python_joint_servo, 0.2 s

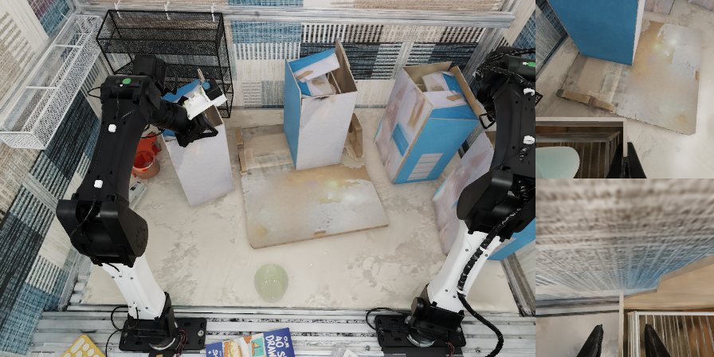R joints -17 118 134 -90 48 71, 357 -549 286, -7 -76 -65, -100 9 -1, 34. L joints -3 104 116 -77 37 54, 394 179 282, 28 -62 -73, -91 -41 0, 3. Camera -138 40 861, 56 1 -83, -1 -100 -2
right.servo_j([-0.297, 2.052, 2.331, -1.577, 0.834, 1.241])
right.gripper.move(0.034)
left.servo_j([-0.058, 1.812, 2.021, -1.348, 0.648, 0.949])
left.gripper.move(0.003)

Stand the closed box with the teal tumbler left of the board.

right.gripper.move(0.033)
left.servo_j([-0.062, 1.820, 2.021, -1.349, 0.662, 0.961])
left.gripper.move(0.000)
